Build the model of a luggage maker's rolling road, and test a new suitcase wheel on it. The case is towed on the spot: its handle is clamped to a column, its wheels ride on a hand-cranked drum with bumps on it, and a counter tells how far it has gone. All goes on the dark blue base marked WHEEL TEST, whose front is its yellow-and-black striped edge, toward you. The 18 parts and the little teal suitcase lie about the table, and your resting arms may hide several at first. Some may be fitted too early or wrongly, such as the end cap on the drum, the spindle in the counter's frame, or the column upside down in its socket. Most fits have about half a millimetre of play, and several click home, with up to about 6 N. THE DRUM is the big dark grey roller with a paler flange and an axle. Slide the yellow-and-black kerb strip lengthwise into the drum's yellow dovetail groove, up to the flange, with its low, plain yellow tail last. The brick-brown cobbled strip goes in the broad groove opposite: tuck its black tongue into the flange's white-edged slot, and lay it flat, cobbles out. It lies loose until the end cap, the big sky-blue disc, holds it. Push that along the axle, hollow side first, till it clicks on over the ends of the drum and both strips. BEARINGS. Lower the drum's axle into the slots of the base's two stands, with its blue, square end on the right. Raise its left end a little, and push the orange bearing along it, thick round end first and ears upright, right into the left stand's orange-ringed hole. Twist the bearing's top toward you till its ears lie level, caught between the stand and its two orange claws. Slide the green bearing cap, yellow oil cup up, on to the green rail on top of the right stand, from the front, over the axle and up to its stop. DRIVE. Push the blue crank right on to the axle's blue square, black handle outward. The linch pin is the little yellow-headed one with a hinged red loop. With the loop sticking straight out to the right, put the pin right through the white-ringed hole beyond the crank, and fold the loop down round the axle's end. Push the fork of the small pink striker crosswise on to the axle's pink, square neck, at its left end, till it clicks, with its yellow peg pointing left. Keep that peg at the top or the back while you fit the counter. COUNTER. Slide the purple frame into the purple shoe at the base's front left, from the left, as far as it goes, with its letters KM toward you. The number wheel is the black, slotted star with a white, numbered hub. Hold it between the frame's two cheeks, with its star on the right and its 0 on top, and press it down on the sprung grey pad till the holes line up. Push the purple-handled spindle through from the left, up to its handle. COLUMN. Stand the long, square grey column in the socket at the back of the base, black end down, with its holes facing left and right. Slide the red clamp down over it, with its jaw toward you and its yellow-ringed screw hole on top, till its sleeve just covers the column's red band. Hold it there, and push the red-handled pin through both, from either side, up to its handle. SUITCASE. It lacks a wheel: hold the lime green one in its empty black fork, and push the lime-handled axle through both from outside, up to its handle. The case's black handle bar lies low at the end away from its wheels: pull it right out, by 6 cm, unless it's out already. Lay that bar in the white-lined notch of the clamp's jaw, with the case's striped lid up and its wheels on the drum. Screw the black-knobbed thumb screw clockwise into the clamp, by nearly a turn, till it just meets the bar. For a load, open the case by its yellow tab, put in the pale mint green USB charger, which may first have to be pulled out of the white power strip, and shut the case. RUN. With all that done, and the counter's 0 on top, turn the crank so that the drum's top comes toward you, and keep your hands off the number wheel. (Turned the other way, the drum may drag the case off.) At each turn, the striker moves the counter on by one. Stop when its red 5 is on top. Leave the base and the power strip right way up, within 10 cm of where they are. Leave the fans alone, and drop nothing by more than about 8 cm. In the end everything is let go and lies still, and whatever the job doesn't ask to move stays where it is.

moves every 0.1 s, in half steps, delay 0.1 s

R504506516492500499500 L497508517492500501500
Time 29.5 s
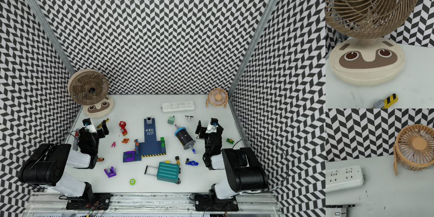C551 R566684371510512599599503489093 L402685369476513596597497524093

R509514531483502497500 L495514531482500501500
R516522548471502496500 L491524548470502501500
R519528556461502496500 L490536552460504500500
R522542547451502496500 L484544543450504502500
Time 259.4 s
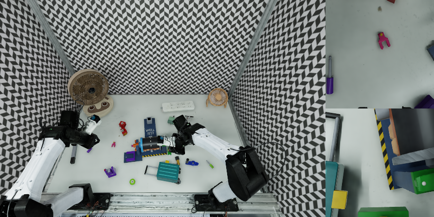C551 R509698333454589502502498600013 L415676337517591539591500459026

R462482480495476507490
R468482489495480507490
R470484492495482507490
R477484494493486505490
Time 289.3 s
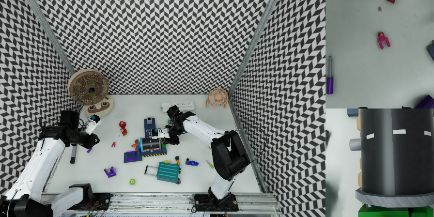C551 R502696344452588495487499599013 L415676337517591539591500459026

R497490547508502497490
R499488543508502499490
R500488536510502498490
R499486535512502498490
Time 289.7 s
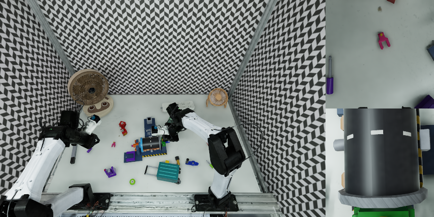C551 R501696347453588494487500599013 L415676337517591539591500459026

R498484539514504500490
R498486539514504500490
R500484538514504500490
R500486538514504500490
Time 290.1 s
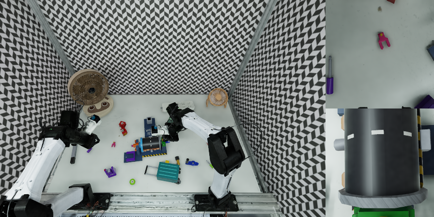C551 R501696347453588494487500599013 L415676337517591539591500459026

R498484539514504500490
R498484539514504500490
R498484539514504500490
R498486537514506500490
R498484537514506500490
R501494518508502499490
R504502499500500498490
R504502499500500498514
R504502501502500498512
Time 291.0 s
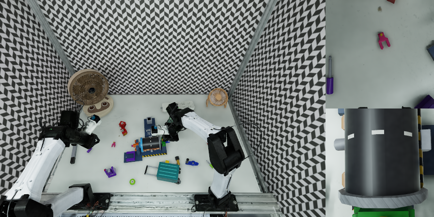C551 R501696347453588493486500599014 L415676337517591539591500459026

R504502499502500498510
R507504491
R507504491495500495500
R507504491495500495500
R517488491495500495500
R525472492495500495500
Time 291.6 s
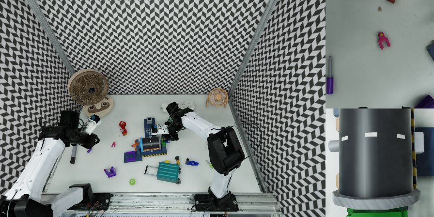C551 R501696349452588495486498599025 L415676337517591539591500459026

R553468492495504497515
R579470490495506497515
R576476482493506497508
R576496458490502498500
